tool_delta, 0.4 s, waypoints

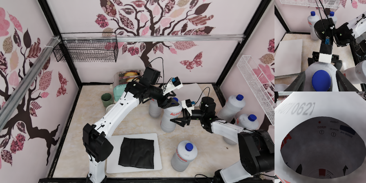R 176 696 442, -99 9 11, 11 3 99, 77. L 171 574 446, 86 50 7, 9 -2 -100, 54. Camera 918, -2 75 66, 100 2 0

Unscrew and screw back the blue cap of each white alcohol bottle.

R500501500501499500460 L501501499501500499460
